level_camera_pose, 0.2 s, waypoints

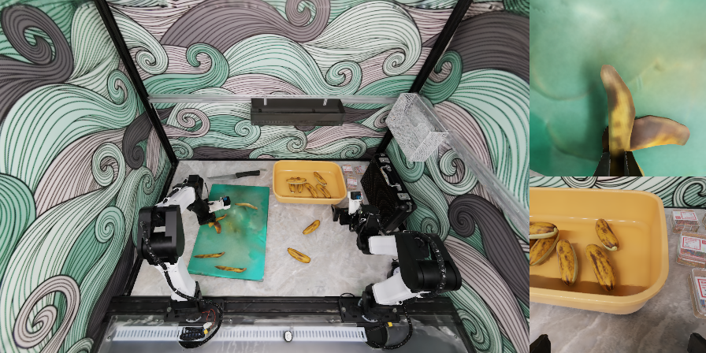R 348 804 518, -14 39 91, 99 3 13, 93. L -228 844 473, 23 97 9, 39 0 -92, 9. Camera 892, 0 76 65, 100 0 0
R587701380486539591599503513093 L443711368523597509539500408009

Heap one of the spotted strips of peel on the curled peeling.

L442712369524597509540499408003
